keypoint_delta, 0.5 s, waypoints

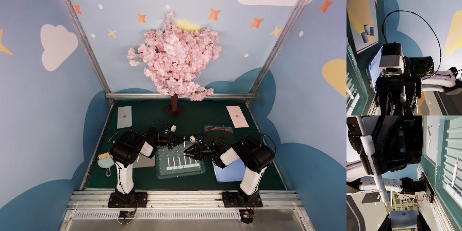R 75 760 344, -99 4 -9, 5 99 -10, 31. L 57 748 416, 100 1 1, 1 -100 2, 4. Camera 883, 0 77 63, 100 0 0

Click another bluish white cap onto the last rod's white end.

R502491503502497497498486505 L500500500500504500500495500
